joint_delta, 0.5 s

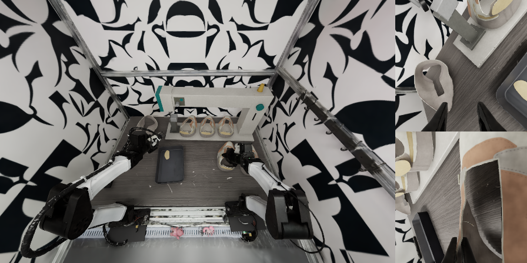R joints -4 67 29 -14 -29 48, 289 -243 85, 56 44 -70, -43 -57 -70, 5. L joints -15 79 47 0 -6 48, 395 201 159, 81 -15 -57, -55 -53 -64, 35. Camera -71 -41 802, 62 -5 -78, -7 -100 1

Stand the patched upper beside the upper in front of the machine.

R500500499501506498495 L580601653374537460499
